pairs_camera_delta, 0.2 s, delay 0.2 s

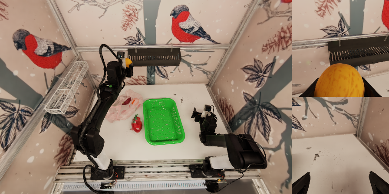R 410 99 868, 21 -63 75, 98 14 -16, 94. L -118 -206 734, 19 -71 68, 98 16 -10, 63. Camera 864, -1 -64 -77

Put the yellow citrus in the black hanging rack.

R: position x=+0 y=+0 z=+0 | L: position x=-2 y=-21 z=-25 rotation rx=+6.6 ry=-0.9 rz=+1.2 grip=-6
